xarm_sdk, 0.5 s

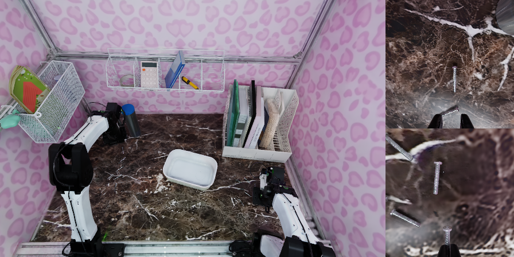R 196 -349 37, 29 -5 -96, -17 -99 0, 3. L 458 307 91, 21 13 -97, 35 -94 -4, 19. Camera -107 -46 876, 64 -1 -77, -1 -100 1
right.set_servo_cartesian([195.7, -348.8, 37.1, -179.7, -17.1, -9.8])
right.set_gripper_position(24)
left.set_servo_cartesian([458.2, 307.5, 91.4, -177.5, -14.1, 20.0])
left.set_gripper_position(173)

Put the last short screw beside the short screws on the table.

right.set_servo_cartesian([198.1, -356.7, 38.5, -178.8, -20.2, -7.5])
right.set_gripper_position(0)
left.set_gripper_position(176)
